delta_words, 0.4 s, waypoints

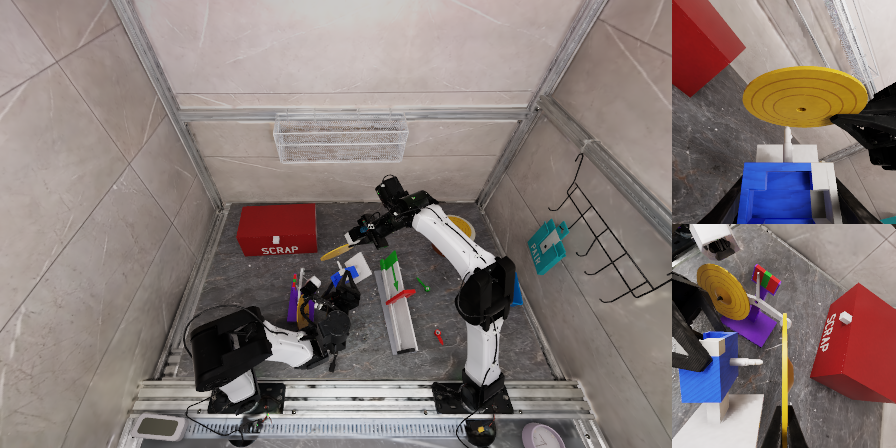R 46 664 475, -76 65 -8, -41 -37 83, 3. L 13 723 391, 11 5 99, 57 -82 -2, 56. Camera 901, 0 77 64, 100 0 0

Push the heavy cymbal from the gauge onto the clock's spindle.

R left 10 down 15 near 9 tipnear 6 ccw 2 tipleft 4 close 3 L close 40
